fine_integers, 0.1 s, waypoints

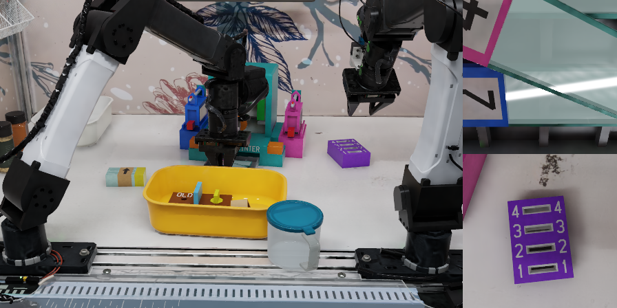R 362 -268 140, 53 5 -85, 10 -100 0, 43. L 279 14 24, -5 0 -100, -17 -98 1, 10. Camera -704 -27 467, 93 2 -37, 3 -100 0
36223,-26817,14038,-29932,-1502,-8551,4265,27915,1352,2399,31213,-2741,-749,1001

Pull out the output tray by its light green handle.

36238,-26893,14112,-29899,-1545,-8591,4160,28115,1357,2399,31296,-2730,-791,3726
